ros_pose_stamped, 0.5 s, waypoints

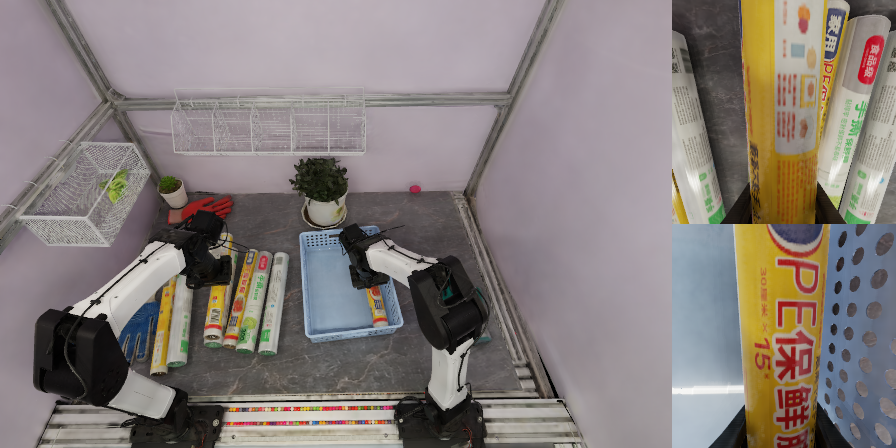R 354 -169 44, 25 -17 -95, 11 -97 20, 39. L 310 245 133, 23 2 -97, 10 -99 0, 38. Camera -114 -61 879, 63 -1 -77, -1 -100 0
right_pose: {position: {x: 0.3545, y: -0.1693, z: 0.0438}, orientation: {x: 0.986, y: 0.069, z: 0.122, w: 0.094}}
right_gripper: {position: 0.0387}
left_pose: {position: {x: 0.3104, y: 0.2446, z: 0.1332}, orientation: {x: -0.992, y: -0.051, z: -0.114, w: 0.005}}
left_gripper: {position: 0.0380}

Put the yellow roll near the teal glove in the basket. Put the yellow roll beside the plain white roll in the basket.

right_pose: {position: {x: 0.3604, y: -0.1734, z: 0.0218}, orientation: {x: 0.985, y: 0.068, z: 0.123, w: 0.096}}
right_gripper: {position: 0.0000}
left_pose: {position: {x: 0.3106, y: 0.2447, z: 0.1337}, orientation: {x: -0.992, y: -0.057, z: -0.114, w: 0.005}}
left_gripper: {position: 0.0000}
